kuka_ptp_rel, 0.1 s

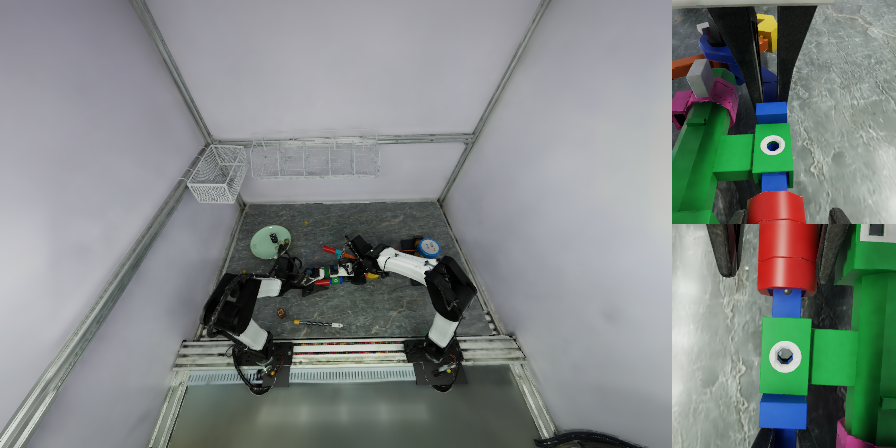R joints 40 104 68 -35 -23 -54, 255 1 58, -2 50 -87, 99 12 5, 12. L joints -15 93 27 14 59 52, 240 90 55, 8 -92 -39, -100 -6 -6, 36. Camera -108 38 889, 62 0 -78, -2 -100 -1

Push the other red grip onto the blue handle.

R: PTP_REL {A1 -0.05, A2 -0.07, A3 -0.19, A4 0.14, A5 -0.12, A6 -0.17}
R: GRIP(0.0)
L: PTP_REL {A1 0.11, A2 0.79, A3 -0.53, A4 2.10, A5 0.51, A6 -0.89}
L: GRIP(35.8)
